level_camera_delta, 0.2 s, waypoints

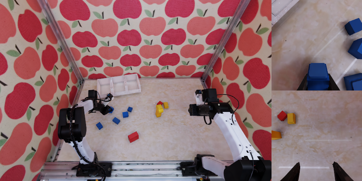R 349 697 414, 0 87 49, 100 1 -1, 59. L -217 836 519, 46 81 36, 71 -10 -69, 31. Camera 883, -2 77 64, 100 2 0

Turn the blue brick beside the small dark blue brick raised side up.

R500500500500500500501 L484476512538501472488
